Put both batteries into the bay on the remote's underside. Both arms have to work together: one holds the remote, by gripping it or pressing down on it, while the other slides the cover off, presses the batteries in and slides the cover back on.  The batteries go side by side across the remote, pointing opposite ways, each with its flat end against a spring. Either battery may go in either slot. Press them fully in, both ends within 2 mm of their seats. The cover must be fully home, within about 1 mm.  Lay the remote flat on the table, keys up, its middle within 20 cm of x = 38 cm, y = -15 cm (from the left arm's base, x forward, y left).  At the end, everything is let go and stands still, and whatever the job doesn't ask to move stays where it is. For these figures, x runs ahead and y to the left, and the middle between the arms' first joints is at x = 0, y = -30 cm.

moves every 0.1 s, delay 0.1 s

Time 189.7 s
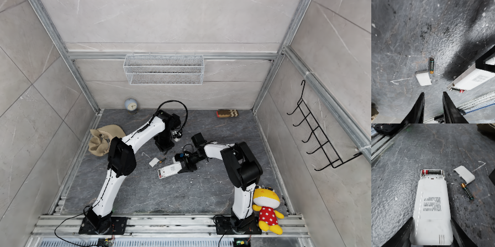C550 R488712347422558479471495596053 L468701366487598487565498424027

R502513480488494509490 L502525502501502502500
R501514485491496505490 L503529504502502502500
R502515488492498503490 L503532505502502502500
R502513490493499502490 L503530507
R503513490493500500490 L502529507
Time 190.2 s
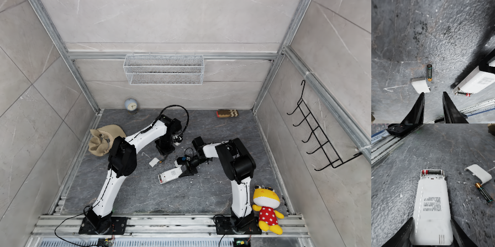C550 R488718344420553471465498594053 L468708364485598485564498423027

R505513490494500498490 L501524506
R507515490494501496490 L501520505
R509516489494501495490 L501514505
R510517489493501494490 L501511504
R511517488493501493490 L500509503
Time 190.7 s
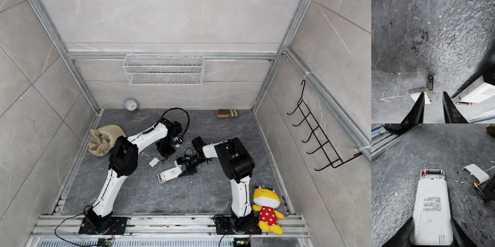C550 R487719346419553473465495594053 L469714365485598486564499423027

R510517487492501493490 L499509502
R510517487492501493490 L499509502
R510517487492501493490 L499509502
R511517487492501493490 L499508501
R510517488493501494490 L499505501
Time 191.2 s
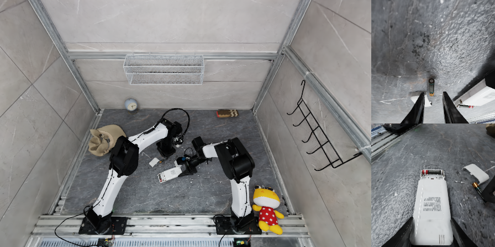C550 R487719346419553473465494594053 L469715366485598487564499423027

R509516488494501494490
R509515489494501493490
R508513491496501493490
R508513493496501493490
R508513493497500493490
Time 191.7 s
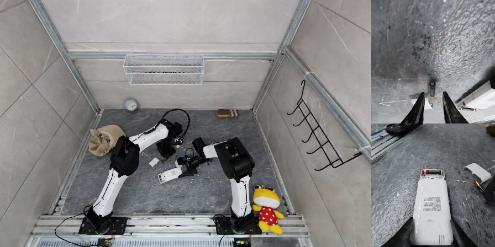C550 R488719345419551472466497594053 L469716366484598487564500423027

R508513493497500493490
R507513493497500493490
R507513493497500494490
R507513493497500494490
R507513493497500494490
R507512493497500493490
R507513493497500493490
R507512493497500493490
R508512493498500493490 L499501500
R508512494498500493490 L499502500
R508512494498500493490 L498506499
R507512494498500493490 L498509499500501500500
R507512494498500493490 L498510500
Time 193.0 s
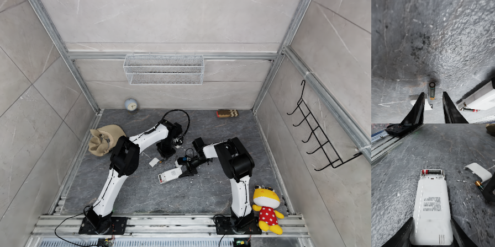C550 R488719345419551472466498594053 L468717366484598486563500423027

R507512494498500493490 L499509502
R508512494498500493490 L500507503
R508512494498500494490 L500506502
R508512494498500494490 L501503503
R507512494498500494490 L500502502
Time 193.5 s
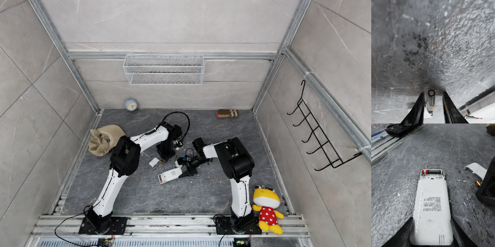C550 R488719345419551472466498594053 L468721365484598486563499422027

R507512493498500494490 L500501502
R507512493498500494490
R507512493498500494490
R507512494498500494490
R507512494498500493490
R507512494498500493490
R507512494498500493490
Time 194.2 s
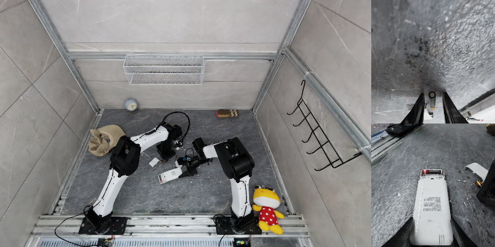C550 R488719345419551472466498594053 L468721366484598487563500422027

R507512494498500493490
R507512494498500494490
R507512494498500494490
R507512495498500494490
R507512494498500494490
R507512494498500494490
R507512494498500494490 L500501500500500501479
R507512494498500494490 L500501500500500501479
R506512494498500494490 L500501499499500500489
R506512494498500494490
R507512494498500494490
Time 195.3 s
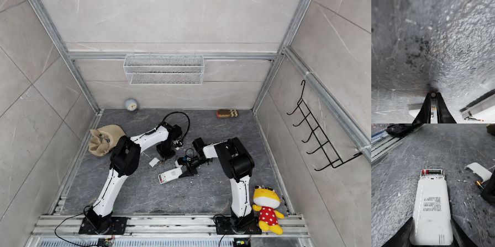C550 R488719344419551471466498594053 L468721366484598487562500422009

R507512494498500494490
R507512494498500494490
R506512494498500494490
R506512494498500494490
R507512494498500494490
R507512494498500494490 L498495498
R507512494498500494490 L497489497
R506512494498500494490 L494474493
R507512494498500494490 L491459488
R507512494498500494490 L490443487
R507512494498500494490 L490428486503500498500
R506512494498500494490 L491421486505502496500
R506512494498500494490 L492422486505505495500
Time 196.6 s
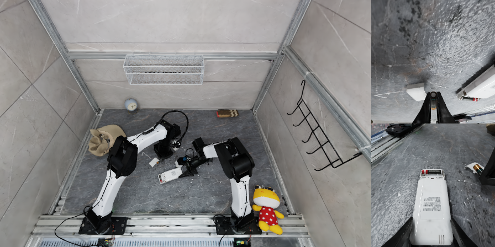C550 R488719344419551471466498594053 L464712361481597483562499422009

R507512494498500494490 L495437482503517493500
R507512494498500494490 L497452479501529491500
R507512494498500494490 L501467475501542489500
R506512494498500494490 L505477472500552488500
R506512494498500494490 L510482475502558486500
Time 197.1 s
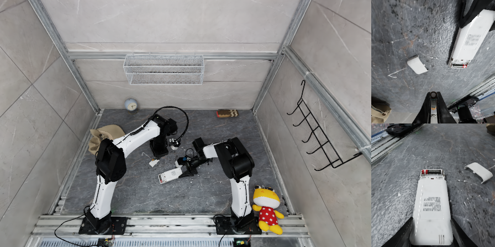C550 R488719344419551471466498594053 L462697354483598486539494408009

R507512494498500494490 L514483480503561483500
R507512494498500494490 L515484482504562482500
R507512495497501493490 L516484479503565483500
R506512496498501492490 L518485474503567484500
R506512497498501493490 L519485479505566484500
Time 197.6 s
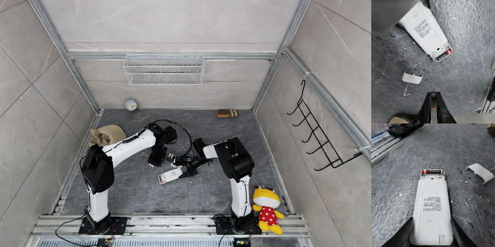C550 R488719344418550471465498594053 L463696344488599493467489406009

R507512497498501493490 L517486482506563484500
R507512497499501493490 L517487483507561484500
R506512497499501493490 L516496486507550486500
R506512496499501493490 L514505490506539487500
R507512497499501493490 L513517496505525489500
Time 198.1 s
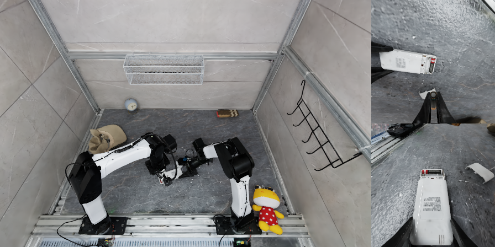C550 R488719344418550471466499594053 L466698336496600498413495451009

R507512497499501493490 L513524501505514490500
R507512497499501493490 L514525504505508490500
R506512497499501493490 L515525505505504490500
R507512497499501493490 L515521505504503491500
R507512497499501493490 L514517504503502492500
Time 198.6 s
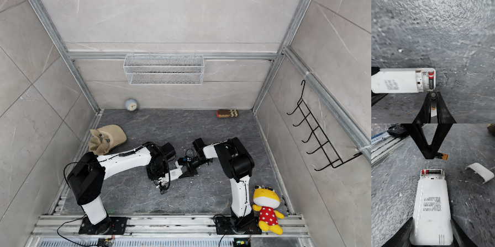C550 R488719344418550471466499594053 L465710334498600499406498465009

R507512497499501493490 L514508504503501493500
R506512497499500493490 L513501503503501493500
R506512497499500493490 L511497502502501494500
R507512497499501493490 L509496500501500494500
R507512497499501493490 L507496499501500495500
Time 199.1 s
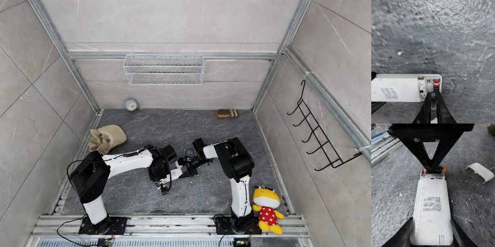C550 R488719344418550471466499594053 L467715336501600501406501466009

R507512497499501493490 L507496499501500495500
R506512497499501493490 L507496498500500495500
R506512497499500493490 L506495499501500496500
R507512497499501493490 L505494499501500497500
R507512497499501493490 L504494500
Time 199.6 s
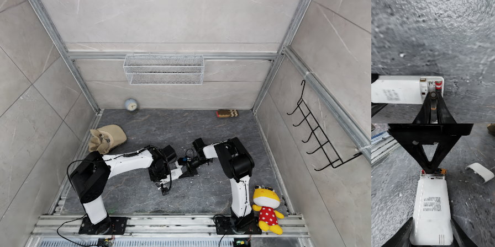C550 R488720344418550471466499594053 L468715335503600501406503466009

R507512497499501493490 L502494501
R506512497499500493490 L501495501
R506512497499500493490 L501496501
R506512497499501493490 L500498501
R507512497499501493490
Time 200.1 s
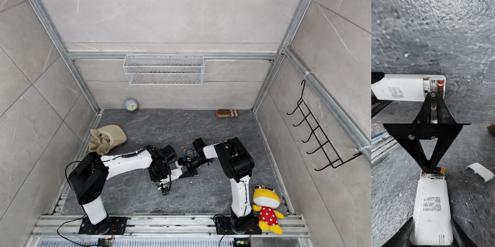C550 R488720344418550471466499594053 L469714335505600502406505466009

R507512497499501493490
R507512497499501493490
R506512497499500493490 L500500500
R506512497499501493490 L500500500499500500500
R507512497499501493490 L501501499497500500500
R507512497499501493490 L502502498496499499500
R507512497499501493490 L502503497496499500500
R506512497499500493490 L502505497496499500500
R507512497499501493490 L502507499497499500500
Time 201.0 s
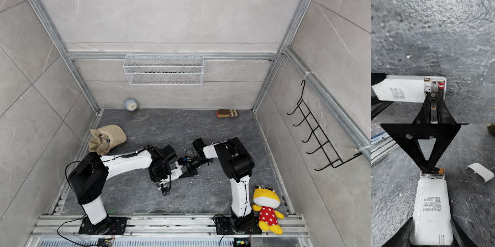C550 R488720344418550471466499594053 L469714334506600500406506466009

R507512497499501493490 L501508499
R506512497499501493490 L500510499
R506512497499500493490 L499511500
R506512497499500493490 L499512500
R507512497499501493490 L498512500498500502500
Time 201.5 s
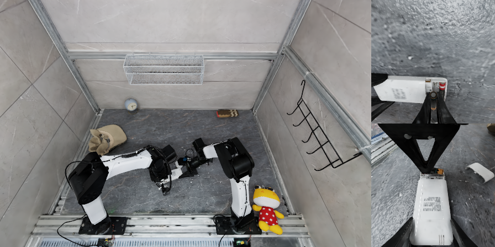C550 R488720344418550471466499594053 L470714334507600500406506465009

R507512497499501493490 L498512501497500502500
R507512497499501493490 L497512501497500502500
R507512497499501493490 L497511501497500502500
R506512497499501493490 L497509501
R506512497499500493490 L498509501
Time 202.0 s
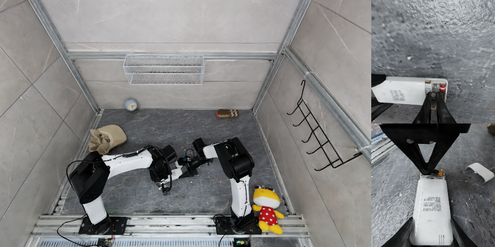C550 R488720344418550471466499594053 L470715334507600499407506465009

R506512497499501493490 L498509501
R507512497499501493490 L498509501
R507512497499501493490 L499507501
R507512497499501493490 L500503501
R507512497499501493490
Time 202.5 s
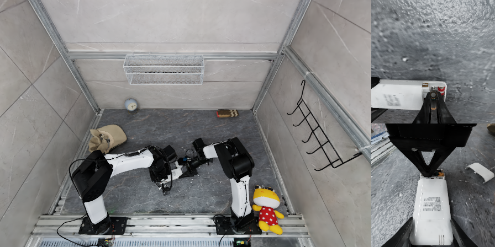C550 R488720344419550471466499594053 L469717334505600497407504464009

R507512497499501493490
R506512497499500493490
R506512497499500493490
R506512497499501493490
R507512497499501493490
R507512497499501493490
R507512497499501493490
R507512497499501493490 L501499501501500500506
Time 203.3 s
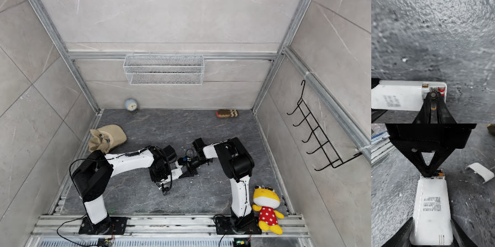C550 R488720344419550471466499594053 L469717334505600497406504465009

R506512497499500493490 L500500501501500500506
R506512497499500493490 L500500501500500500505
R506512497499501493490
R507512497499501493490 L499498500
R507512497499501493490 L499496499
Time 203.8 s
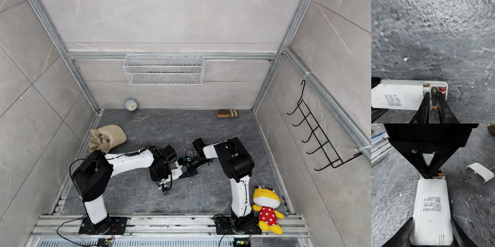C550 R488720344419550471466499594053 L469717335506600497406504465014

R507512497499501493490 L499494497501500501500
R506512497499500493490 L499491496503499502500
R506512497499500493490 L499491496504499502500
R507512497499501493490 L498490496505499502500
R507512497499501493490 L498490497504499502500
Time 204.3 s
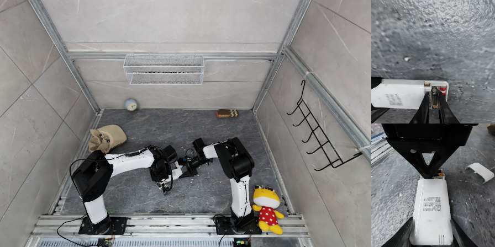C550 R488720344419550471466499594053 L470717335505600498406504465014

R507512497499501493490 L498490498503498501500
R506512497499500493490 L497491498503498501500
R506512497499500493490 L497492499
R507511497499501493490 L498492499
R507512497499501493490 L498492498
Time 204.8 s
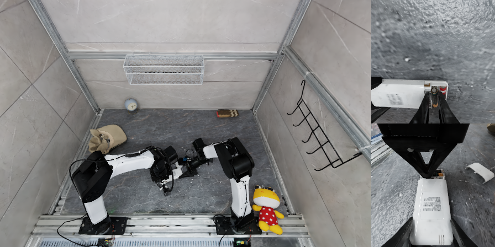C550 R488720344419550471466499594053 L470716334504600500407503464014

R507512497499501493490 L498493498
R506512497499500493490 L497496498
R506512497499500493490 L497500498
R506512497499501493490 L497502498
R507512497499501493490 L498503499
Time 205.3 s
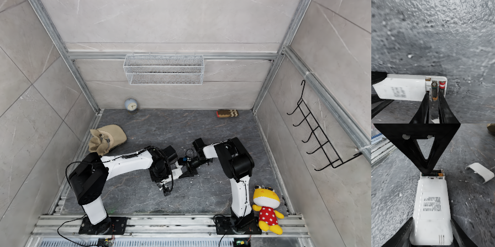C550 R488720344419550471466499594053 L470713334504600503407505464014

R507512497499501493490 L498503498
R507512497499501493490 L499502499
R506512497499500493490 L499502499
R506512497499500493490
R507511497499501493490
R507512497499501493490 L500502499499501500493
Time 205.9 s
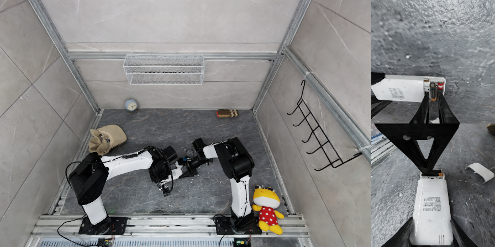C550 R488720344419550471466499594053 L469714334503600502407504464014

R507512497499501493490 L500502499499501500493
R506512497499501493490 L500502499
R506512497499500493490 L500503498
R507512497499500493490 L500504498
R507512498499501493490 L501505498
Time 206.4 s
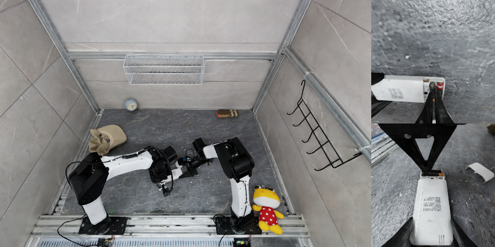C550 R488720344419550471466499594053 L469714334503600502407504464005

R507512497499501493490 L502506499
R506512497499500493490 L503507500
R506512497499500493490 L503509500
R506512497499501493490 L504510500
R506511497499501493490 L503511500499501500500
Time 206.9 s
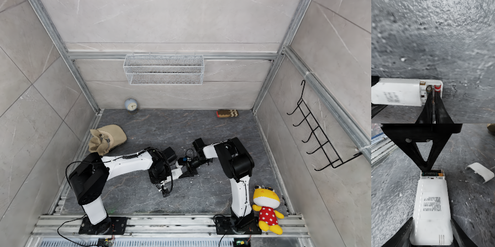C550 R488720344419550471466499594053 L468715333502600502407503464005

R507512497499501493490 L502511499
R507512498500501493490 L501513498498501501500
R507511498500501493490 L500515498498501502500
R506512497500500493490 L500516497497501502500
R506512497499500493490 L499517497497501503500
R506511497499501493490 L499516497497501503500
R507512498499501493490 L499516497497500503500
R507512498499501493490 L499516497497500502500
R507511498500501493490 L499515497497500502500
R506511497500500493490 L499515497497500502500
R506512497499500493490 L499515497497500502500
R507512497499501493490 L499515497497500502500
R507511498499501493490 L500514497497500502500
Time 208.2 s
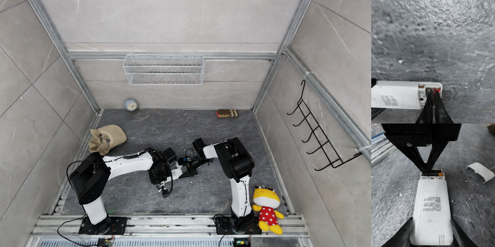C550 R488720344419550471466499594053 L468717333502600501407502464004

R507511498499501493490 L500512498
R506512497499500493490 L500511498
R506512497499500493490 L500511498
R506511497500500493490 L500510498
R507511497499501493490 L500510498
R507511498500501493490 L500511498
R507511498500501493490 L500511498
R506512497500500493490 L500510498
R506512497500500493490 L500510498
R507511498499501493490 L500511498
R507512498500501493490 L500510498
R507512498500501493490 L500509498499500501500
R506511497500500493490 L500507499
R506512497500500493490 L500502499500500499500
R507512498500501493490 L500496500501500498500
R507511498500501493490 L500485500
R507512498500501493490 L500474500
R506511497499500494490 L500463501501499498500
R506510497499500494490 L501453503502497497500
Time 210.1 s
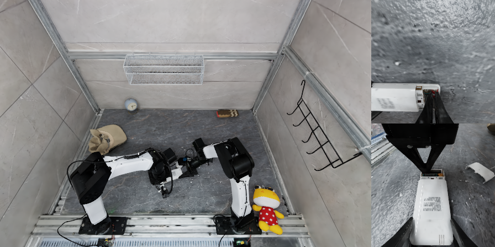C550 R488720344419550471466499594053 L467716332500600500407500464004

R506505496498500495490 L495453508502485496540
R505500496497500497490 L486459509501473497540
R504496495497500499490 L473470511499457498540
R503491493496499500490 L467476514499446499529
R502491494496499500490 L466479515500440498521
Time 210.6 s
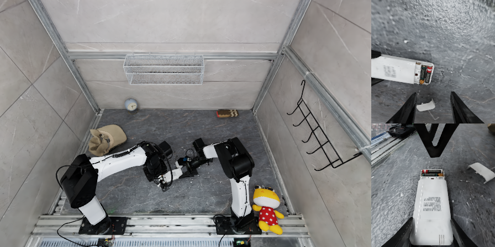C550 R488719343419550470465500594053 L462705335501600500419501441058

R502490495496499500490 L464482513500437498507
R501491497 L468486512499436498500
R500491499 L473488512499435499500
R499491499 L486491514499435499500
R499491500 L495493515500435499500
